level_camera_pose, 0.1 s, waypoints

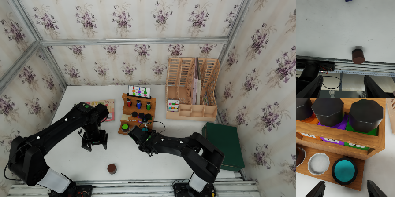R -20 809 418, -4 72 69, 100 0 5, 64. L -254 738 301, 3 96 -27, 99 0 14, 68. Camera 873, 0 76 65, 100 0 0
R495702354496572569600500505064 L437684325503596473599500514068

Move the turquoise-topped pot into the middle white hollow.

R494709361495572570600502505065 L437685325503596473599501513068
